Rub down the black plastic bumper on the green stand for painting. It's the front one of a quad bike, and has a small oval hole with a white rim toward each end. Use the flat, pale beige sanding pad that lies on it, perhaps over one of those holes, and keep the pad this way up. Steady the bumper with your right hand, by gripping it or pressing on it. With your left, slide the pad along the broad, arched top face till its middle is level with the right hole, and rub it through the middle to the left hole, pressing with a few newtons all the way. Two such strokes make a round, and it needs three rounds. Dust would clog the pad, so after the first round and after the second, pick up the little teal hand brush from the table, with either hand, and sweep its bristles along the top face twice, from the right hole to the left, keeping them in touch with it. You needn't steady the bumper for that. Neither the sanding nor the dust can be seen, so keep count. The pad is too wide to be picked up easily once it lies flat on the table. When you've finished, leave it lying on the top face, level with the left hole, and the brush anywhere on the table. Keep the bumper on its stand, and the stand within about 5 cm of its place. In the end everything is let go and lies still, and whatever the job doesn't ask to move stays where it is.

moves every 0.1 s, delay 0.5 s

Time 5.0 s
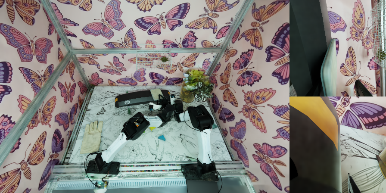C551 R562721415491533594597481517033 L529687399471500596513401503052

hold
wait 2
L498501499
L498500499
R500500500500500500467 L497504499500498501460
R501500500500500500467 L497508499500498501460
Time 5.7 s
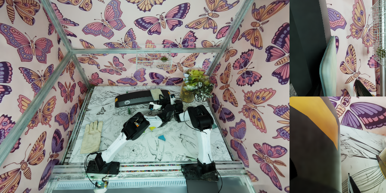C551 R562721415491533594597481517033 L530687399474500596513401503052

R500500500500500500488 L496504499501497499468
L496500500502496498488
L495499500502496498500
L495499499503496497500
L495499500503496497500
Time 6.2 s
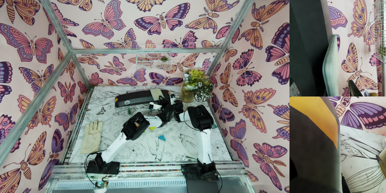C551 R562721415491533594597481516004 L531689399476501597516401505013

L495499499503496497500
L496499500502496498498
L496498500502497498498
L497497500501497499498
L497497500
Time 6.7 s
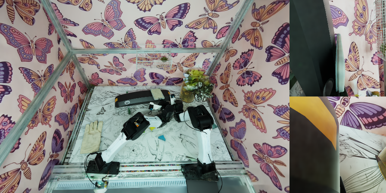C551 R562721415491533594597481516004 L531690399476501597516401505003

L499497500
L500498501
L501498501
L501498501
hold
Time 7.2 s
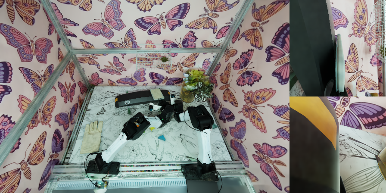C551 R562721415491533594597481516004 L530690399474500597515401504003

hold
hold
hold
L507501502498510502498
L513502505496519503498
